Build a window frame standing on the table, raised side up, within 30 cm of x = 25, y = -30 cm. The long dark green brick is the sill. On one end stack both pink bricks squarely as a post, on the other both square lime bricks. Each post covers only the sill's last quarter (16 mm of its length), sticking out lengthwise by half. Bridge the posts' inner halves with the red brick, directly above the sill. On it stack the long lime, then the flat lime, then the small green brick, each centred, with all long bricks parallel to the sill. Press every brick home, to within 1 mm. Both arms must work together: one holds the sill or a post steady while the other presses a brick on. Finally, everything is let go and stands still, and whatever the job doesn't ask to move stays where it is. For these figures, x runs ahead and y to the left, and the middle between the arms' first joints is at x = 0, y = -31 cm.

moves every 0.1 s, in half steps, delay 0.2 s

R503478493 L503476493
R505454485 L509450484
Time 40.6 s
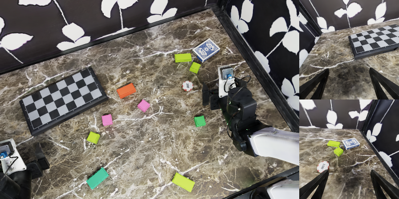C568 R557666337492543590599490514093 L402674280463543582593520531093

R500426471494490499500 L533424475495510498500
R492412464487482499500 L556410472492516494500
R481438463478474495500 L578436473483526490500
R477472463468468492500 L595468479473532486500
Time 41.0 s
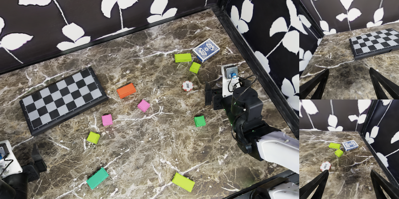C568 R557657334490542590598491515093 L403666277463541583593521531093

R477512463463468490500 L592502475468532484500
R478520462461468489500 L593508473465532485500
R473504462466466492500 L593496473469534486500
R473484466474468495500 L589482478474532489500
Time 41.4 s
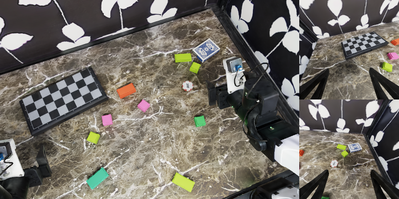C568 R554649330479550584595492529093 L415657275476548584597518517093

R473474468476468496500 L590474479477532488500
R473476466476468494500 L589476476477530488500
R476480465476470494500 L585478476477528488500
R483490470482478496500 L560484478483520490500
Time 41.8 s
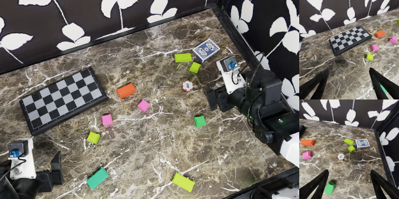C568 R550648327469561573590494543093 L429654272492559580599514500093

R484494471482480496500 L548484480486516492500
R485494474482480496500 L543486482487514490500
R486486478482480496500 L545480487491514491500
R486484483486482498500 L542476490493512490500
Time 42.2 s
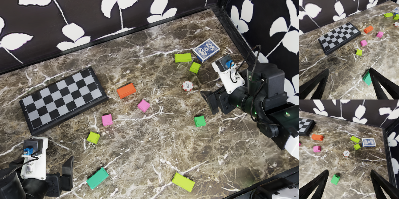C568 R547646323463568563584497553093 L438653270502566575599510488093

R488488482486484498500 L536480492495510491500
R491494485490488498500 L527484494494508493500
R491492485490488498500 L517486497496506494500
R490488487490488498500 L512486499498504495500
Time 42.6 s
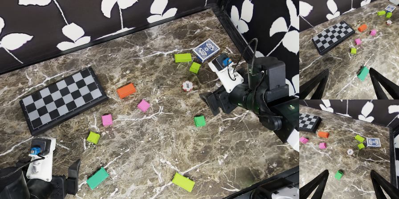C568 R545644321459572556580499560093 L443651268508569572598507482093

R487484485487486499500 L511488500
R485482485487484499500 L509488500
R488488484487486499500 L508486501
R491492485492490499500 L507488503
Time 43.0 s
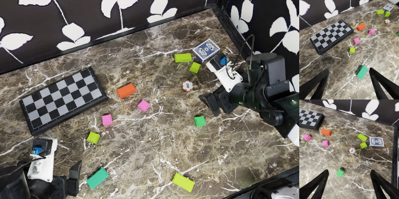C568 R544643320458575551577501564093 L444651268510570571598506481093

R494496489494492499500 L506492501
R497496492496494500500 L504498500
R495492496
R495490498
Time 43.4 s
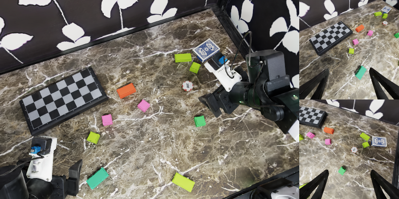C568 R544643319457577546575502566093 L445649268511570571598505480093

R496490498
R498496499
hold
hold
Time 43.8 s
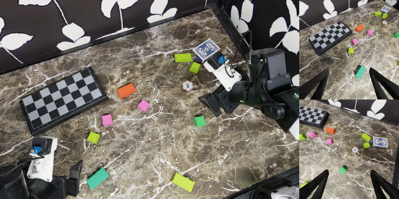C568 R543642318455577545573503568093 L445649268512570571598504480093

hold
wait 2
L507514494495510502494
L515526487489522504494
L524540480484536506490
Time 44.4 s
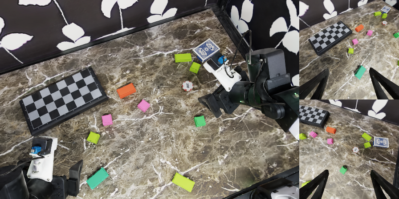C568 R543642318455578544573504568093 L445649268512570571598504480092

L528546475479544508493
L530550472478548510489
L531548470478550510492
L531548465480550511489
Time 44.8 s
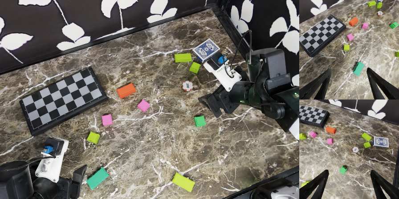C568 R543642318455578544573504568093 L448655266520576562594504465080

L531548465479552513493
L531550465481552513489
L533550464481554513492
L529552465483550514489
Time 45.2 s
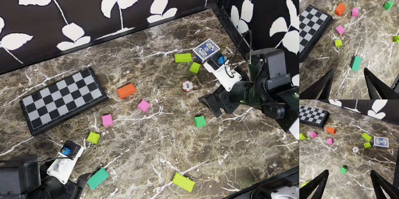C568 R543642318455578544573504568093 L451662262528583548583503445067

L525550468485544513493
L519544471489536510500
L512538477492524508500
L504538480493516506500
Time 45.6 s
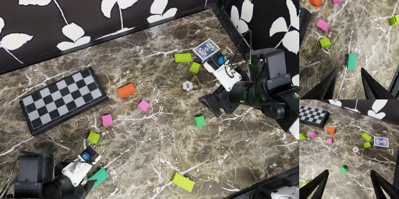C568 R543642318455578544573504568093 L455669259532588534569503427055

L499538482494510504500
L497540481494506504500
L497540481495504502500
L497538483495504502500
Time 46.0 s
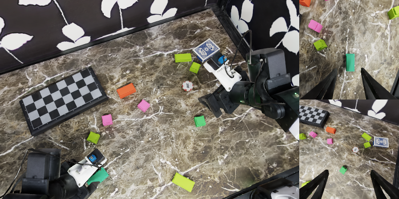C568 R543642318455578544573504568093 L456671259533589531563504423055

L498538484495504502500
L498534484495504502500
L497528483495504502500
L497522481495504502500
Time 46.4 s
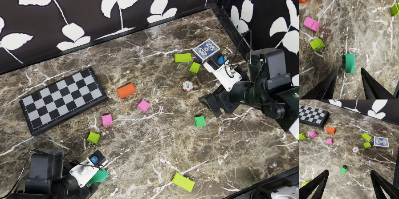C568 R543642318455578544573503568093 L457675258533589531563504422055

L497520481495504502500
L498522479493502501500
L498522479493502501500
L497518481493502501500
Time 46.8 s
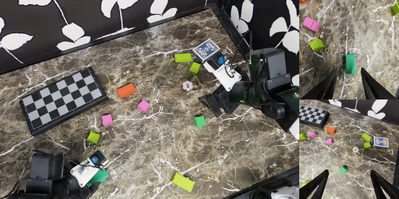C568 R543642318455578544573503568093 L457675259533589531562504422055

L498510490
L498504495
L497502497
L498502495
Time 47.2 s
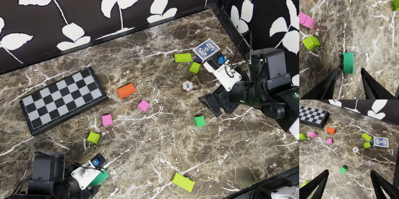C568 R543642318455578544573503568093 L456677257533590529561503421055

L500502496
L500502496
hold
hold
hold
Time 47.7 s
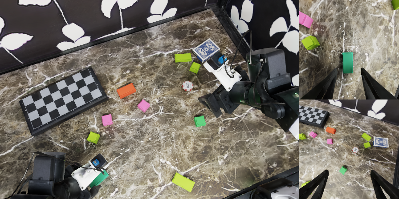C568 R543642318455578544573503568093 L456678256533590528561503421055

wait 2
L498514504
L496526509
L498524510
L498524514
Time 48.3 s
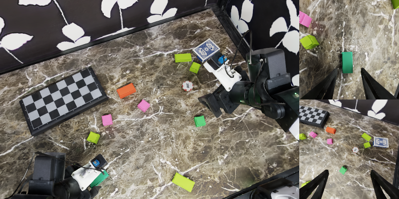C568 R543642318455578544573503568093 L456679256533591527561501421055

L499518517509498500500
L499520517509498500500
L499516517507498499500
L500512520507498499500
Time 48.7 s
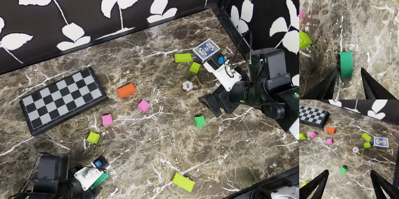C568 R543642318455578544573503568093 L456683255533591525561500421055

L500512520506498501500
L500514515506498501500
L501514513
L501510513
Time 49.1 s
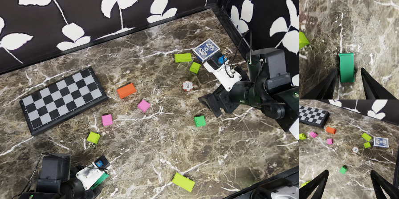C568 R543642318455578544573503568093 L456686256533591526561501421055

L500504515
L498500514
L497498512
L498498510
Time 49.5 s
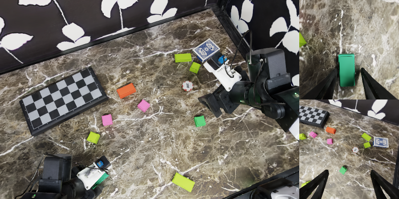C568 R543642318455578544573503568093 L457688256533591526561501421055

L499498508
L499500508
L498500505
hold
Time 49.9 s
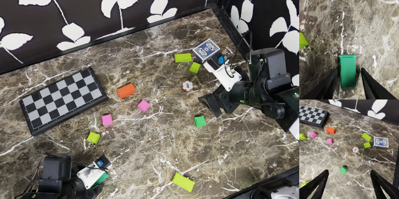C568 R543642318455578544573503568093 L457688257533590528561502421055

hold
hold
hold
L500500500500500500465
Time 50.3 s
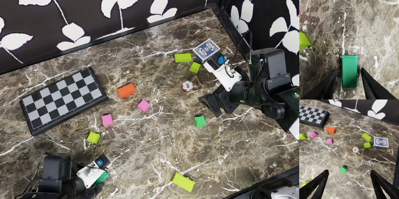C568 R543642318455577544573503568093 L456688258532590529562503421055

L501500498500500500465
L501500498500500500481
L500500500500500500490
L500500500500500500490
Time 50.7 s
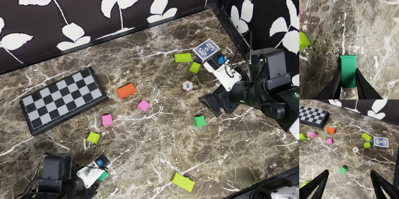C568 R543642318455577544573503568093 L456688258532590529562503422030

L500500500500500500490
L500470500
L500440500
L521418507500504500490
L544400519503508499490
L571428523503512499490
L582462517498514499490
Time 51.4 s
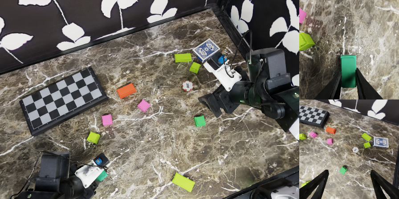C568 R543642318455577544573503568093 L457682258532591528561503421030

L583488515496512500490
L582498521496512500490
L583496530500510500490
L585490536503510499490
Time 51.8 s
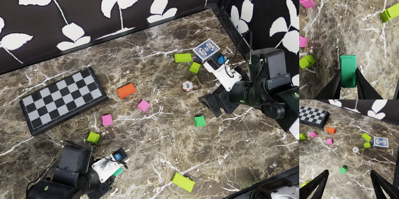C568 R543642318455577544573503568093 L471677261535591524553502415031

L589486542505510498490
L590486544507512499490
L591486542507512499490
L591488541505512498490
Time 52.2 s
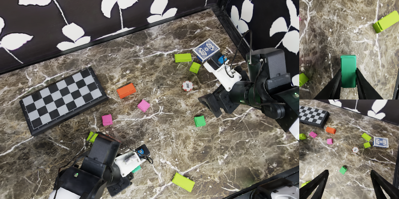C568 R543642318455577544573503568093 L484678264536591519547501411031

L592490539505512498490
L590490538505512498490
L585502531503512499490
L574510526503512499490
